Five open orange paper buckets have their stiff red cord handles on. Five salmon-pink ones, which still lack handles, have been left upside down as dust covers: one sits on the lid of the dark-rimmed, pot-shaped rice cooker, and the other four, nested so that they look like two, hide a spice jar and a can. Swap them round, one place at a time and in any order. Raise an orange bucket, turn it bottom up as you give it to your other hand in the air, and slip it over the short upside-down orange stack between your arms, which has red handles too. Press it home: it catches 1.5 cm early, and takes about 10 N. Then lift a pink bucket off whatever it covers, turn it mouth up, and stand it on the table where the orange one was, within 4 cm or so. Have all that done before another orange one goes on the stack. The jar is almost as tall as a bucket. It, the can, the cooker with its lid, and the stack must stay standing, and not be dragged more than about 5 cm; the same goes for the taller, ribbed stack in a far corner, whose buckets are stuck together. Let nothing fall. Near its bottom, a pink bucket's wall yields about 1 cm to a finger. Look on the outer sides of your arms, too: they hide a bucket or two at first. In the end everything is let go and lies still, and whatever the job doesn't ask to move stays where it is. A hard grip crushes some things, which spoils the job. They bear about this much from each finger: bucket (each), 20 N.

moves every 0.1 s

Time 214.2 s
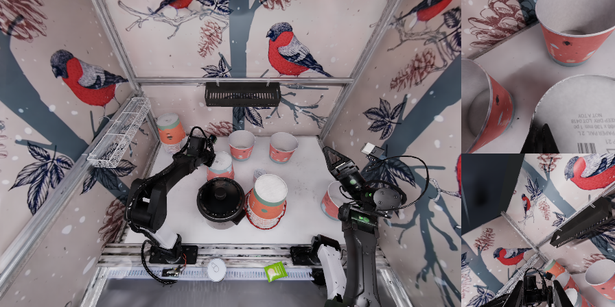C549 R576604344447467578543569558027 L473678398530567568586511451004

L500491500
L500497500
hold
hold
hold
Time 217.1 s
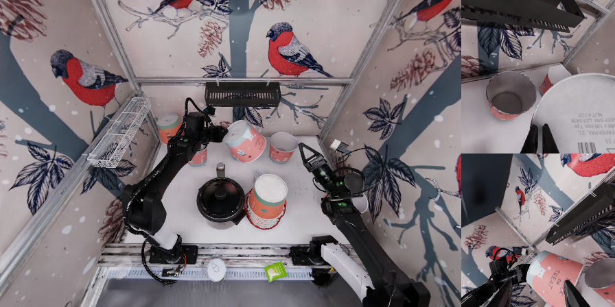C549 R564615359446466577542569559049 L497637399568534565572451451004

L553509501485507460500
L552508500485507461500
L551507499485508462500
L548506498485508463500
L546504496486508463500
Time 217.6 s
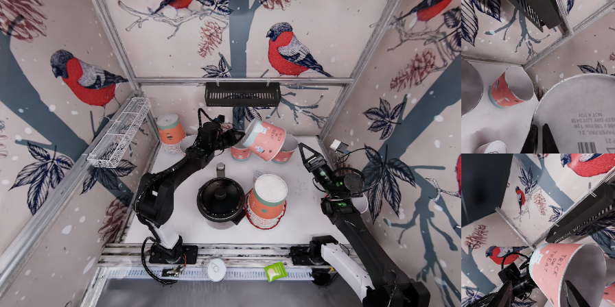C549 R564616359446466577542569559049 L517641398584512554538417460004

L540504495487508466500
L535503494488507468500
L525501495491505474500
L516501496493504480500
L507501498496502487500
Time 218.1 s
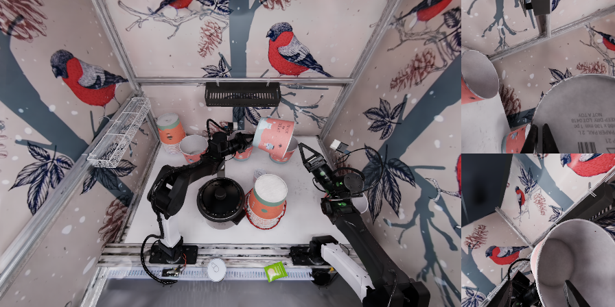C549 R564616359446466577542569559049 L530641395589491546506405470004

L502503500497500493500
L501508501498499496500
L501513501497499499500
L501514501
L501516502
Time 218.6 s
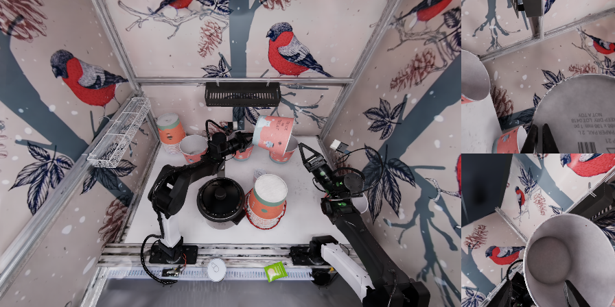C549 R564616359446466577542569559049 L530639395588487545502405470004

L501514502
L501511502
L500506502
hold
hold
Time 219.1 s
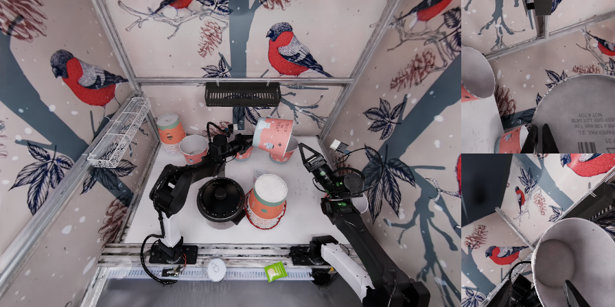C549 R564616359446466577542569559049 L530643395588489546502404472004

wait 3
R494498504
R489496508500500501500
R482489514
R477482517502502502500
R480476517504504502500
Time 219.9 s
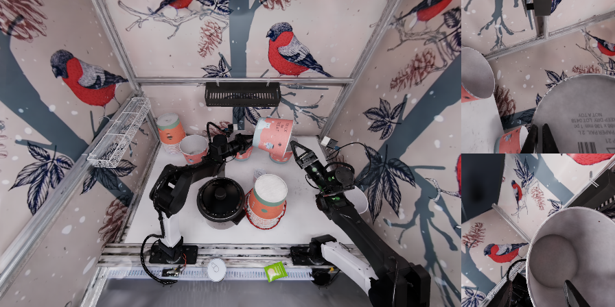C549 R557618364444470577540572557049 L530642396588489546502404472004

R485477515505505502500
R491477511507505502500
R491478510507504502500
R495480506506503502500
R498480501506503502500
